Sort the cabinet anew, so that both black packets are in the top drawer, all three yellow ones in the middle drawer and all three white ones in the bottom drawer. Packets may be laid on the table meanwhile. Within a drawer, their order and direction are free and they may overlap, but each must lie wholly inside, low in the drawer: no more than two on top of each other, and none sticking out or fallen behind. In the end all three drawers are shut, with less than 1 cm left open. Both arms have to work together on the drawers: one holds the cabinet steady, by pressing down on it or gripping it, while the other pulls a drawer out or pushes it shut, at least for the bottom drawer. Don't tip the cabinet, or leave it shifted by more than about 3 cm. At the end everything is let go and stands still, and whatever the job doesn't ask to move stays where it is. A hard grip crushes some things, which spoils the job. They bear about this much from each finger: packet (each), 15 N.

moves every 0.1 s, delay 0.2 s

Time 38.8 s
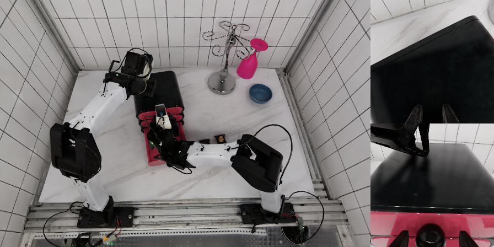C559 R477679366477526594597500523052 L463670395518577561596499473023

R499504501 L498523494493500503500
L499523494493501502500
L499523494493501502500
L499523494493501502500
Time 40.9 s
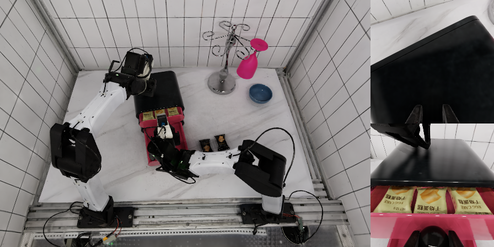C559 R479680353478524594597501523030 L463670395518577561596499473023

R513502444 L499523494493501502500
R512502452 L499523494493500503500
R511502458 L499523494493500503500
R510501468 L499523494493500503500
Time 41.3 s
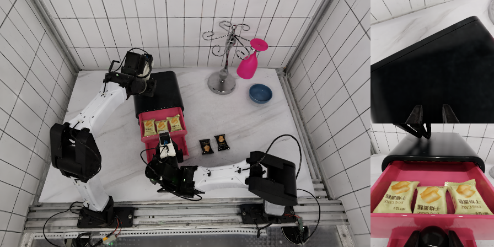C559 R482680337478525594598501522030 L463670395518577561596499474023

R508501475 L499523494493501502500
R507501483 L500523494493501502500
R506501489 L500523494493501502500
R505501493 L499523494493500503500
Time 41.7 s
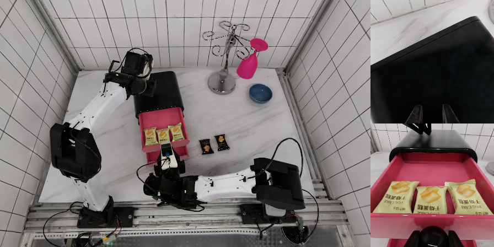C559 R484680331479525594598501522030 L463670395518577561596499474023

R504501494 L499523494493500503500
R504501495 L499523494493501502500
R504501496 L499523494493501502500
R503501497 L500523494493501502500
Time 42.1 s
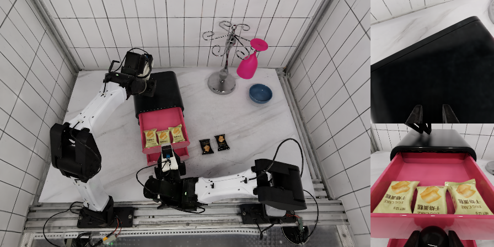C559 R484680329478526594598501522030 L463670395518577561596499474023

R502501499 L499523494493500503500
R502501499 L499523494493500503500
L499523494493500503500
L499523494493501502500
